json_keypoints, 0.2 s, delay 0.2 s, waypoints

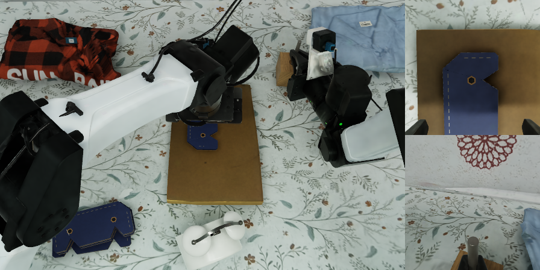R 524 -203 81, 95 28 -14, 29 -96 0, 7. L 401 -13 61, 37 -2 -93, -3 -100 1, 89. Camera 3 -1 696, 48 -1 -88, 0 -100 1
{"right": {"points": [409.8, -237.5, 97.8, 519.7, -190.7, 80.7, 527.4, -216.2, 80.7]}, "left": {"points": [356.7, -9.8, 172.3, 399.4, -67.1, 61.6, 402.8, 41.7, 60.1]}}

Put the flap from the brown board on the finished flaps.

{"right": {"points": [409.9, -237.6, 98.5, 520.6, -193.8, 80.9, 526.4, -212.9, 80.8]}, "left": {"points": [355.7, -8.6, 149.1, 398.7, -64.8, 37.7, 400.8, 45.2, 37.4]}}
